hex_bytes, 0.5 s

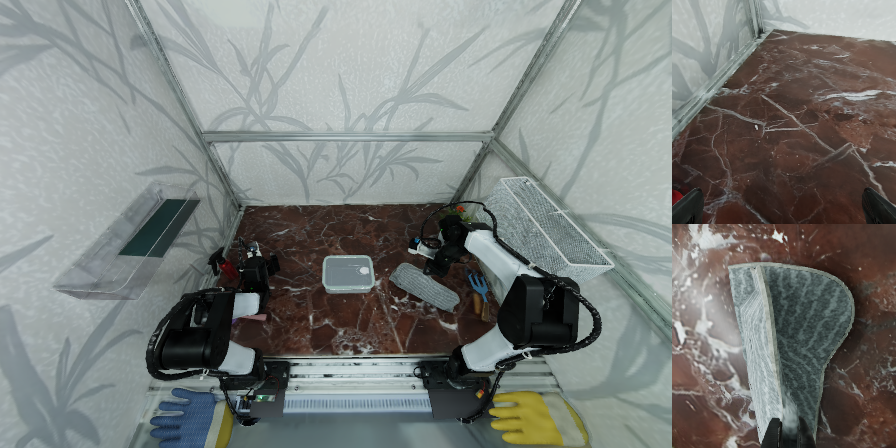R 334 696 354, -22 98 1, 59 12 80, 8. L -308 722 420, -35 42 84, 93 6 36, 95. Camera 801, 0 77 64, 100 0 0

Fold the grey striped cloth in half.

7DB98D91C8D27868AEFFF800800800800800800000
